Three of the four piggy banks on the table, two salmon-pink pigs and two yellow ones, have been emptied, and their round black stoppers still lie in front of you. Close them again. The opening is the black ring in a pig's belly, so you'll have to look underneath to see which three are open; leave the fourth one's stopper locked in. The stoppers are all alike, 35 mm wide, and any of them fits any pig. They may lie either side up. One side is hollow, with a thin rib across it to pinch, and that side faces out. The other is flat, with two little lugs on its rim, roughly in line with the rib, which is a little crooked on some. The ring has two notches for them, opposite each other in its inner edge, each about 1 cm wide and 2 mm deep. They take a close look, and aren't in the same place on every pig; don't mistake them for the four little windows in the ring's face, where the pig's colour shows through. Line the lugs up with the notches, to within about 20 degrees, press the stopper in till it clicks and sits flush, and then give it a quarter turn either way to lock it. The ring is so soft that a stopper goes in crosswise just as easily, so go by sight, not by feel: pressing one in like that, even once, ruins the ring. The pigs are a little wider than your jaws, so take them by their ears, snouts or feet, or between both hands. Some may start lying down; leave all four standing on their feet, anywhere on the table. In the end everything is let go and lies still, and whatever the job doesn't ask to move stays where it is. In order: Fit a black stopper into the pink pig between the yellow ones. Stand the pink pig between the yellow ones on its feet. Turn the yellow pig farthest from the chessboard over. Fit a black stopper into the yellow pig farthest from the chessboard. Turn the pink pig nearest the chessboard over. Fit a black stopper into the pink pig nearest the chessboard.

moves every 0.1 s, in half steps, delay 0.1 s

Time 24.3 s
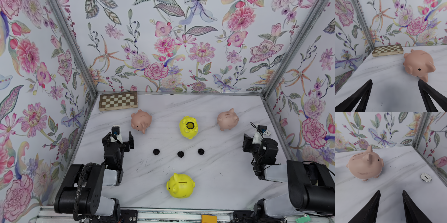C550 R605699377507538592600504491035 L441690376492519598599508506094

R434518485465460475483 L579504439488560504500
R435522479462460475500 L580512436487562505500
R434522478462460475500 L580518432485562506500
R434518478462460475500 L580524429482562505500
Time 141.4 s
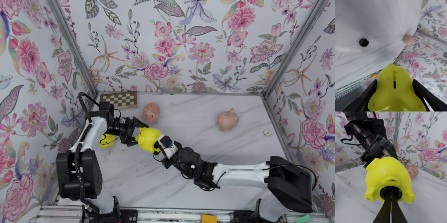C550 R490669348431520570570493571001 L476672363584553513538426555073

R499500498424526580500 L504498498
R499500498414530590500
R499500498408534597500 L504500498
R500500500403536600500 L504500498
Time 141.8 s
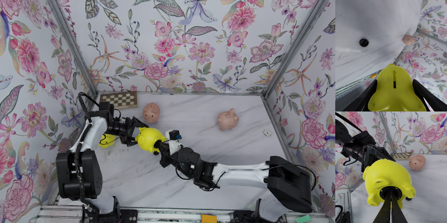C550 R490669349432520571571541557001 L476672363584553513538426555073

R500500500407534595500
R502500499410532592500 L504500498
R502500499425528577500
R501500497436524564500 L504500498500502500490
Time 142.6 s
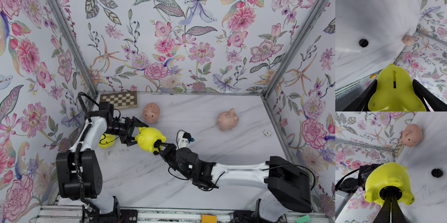C550 R490669349435522572529596498001 L475672363584552513538426555073

R501500497495504503500 L503502496
L503502496
L503502496
R500500496 L503502496
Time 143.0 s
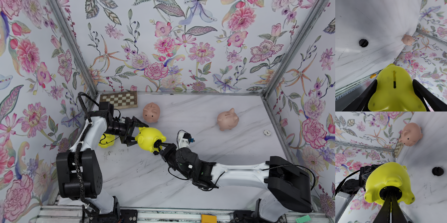C550 R490669349435522572527596495001 L475672363584552513538425555073

R500500496 L503502496
R500500496 L503502496
R500500496 L503502496
R500500496 L503502496
R499500494 L503502496
R500500496499502498514 L503502496
R500500496499502498508 L503502496
R500502496499502498505
R502504495
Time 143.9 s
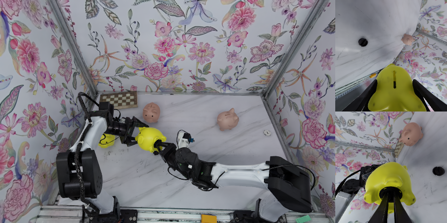C550 R490668349435522572527596495009 L476672363585552513537425555073

R502504495
R503504496
R504504498
R504504498
R504504498
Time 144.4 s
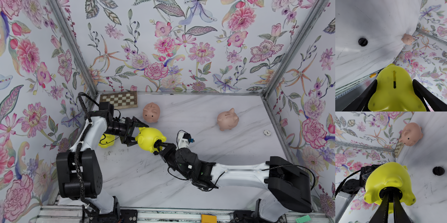C550 R490668349435522573527596495008 L476672363585552512537425555073

R502504499
R502504499
R502504499
R502504499
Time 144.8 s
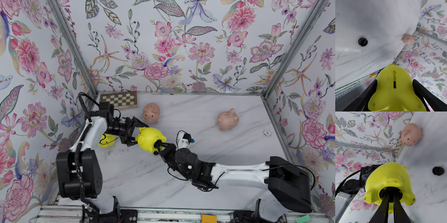C550 R490669349435522573527596495008 L476672363585552512538425555073

hold
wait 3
R511498490 L494502505
R521494480 L488504511
R551492476501498497500 L494506519507500505490
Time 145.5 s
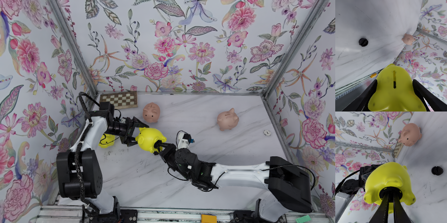C550 R490669348435523573528596494008 L476672362585552511538426556073

R579490475501496493500 L499506532517500511490
R585492481502496490500 L497504542526498516490
R585502503502490483500 L496506554535496520490
R583522522502486474500 L497508560541494526490
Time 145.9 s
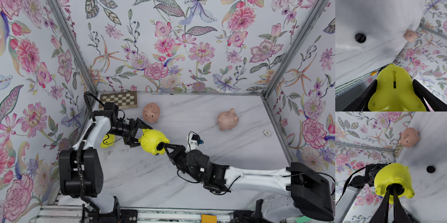C550 R500664345434522572527596496008 L480673361585552507540426554073

R585540530503482467500 L499510564547492530490
R583542525502478465500 L500506565550492531490
R577540519502474465500 L498502571552490532490
R575538515502472465500 L497498576554490531490
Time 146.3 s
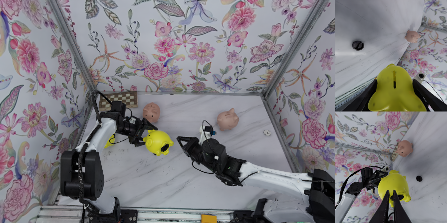C550 R516664354434528570538593498008 L486676363580559510550424542073

R574538513502470465500 L497496578556488530490
R574540512500470466500 L497494581556488530490
R573540510500468466500 L496490583558488529490
R571534511500468469500 L498486587559486528490
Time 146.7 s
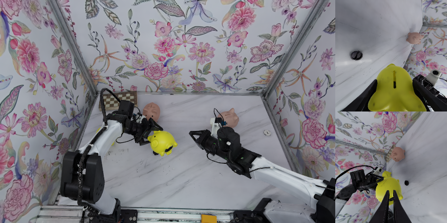C550 R528667361435536567549587501008 L490679366575564515558425531073

R567522513503468471500 L497484589561486527490
R564508514504466473500 L498482589560486525490
R562510515504466473500 L498476591562486524490
R564518514503466471500 L499472593564486523490
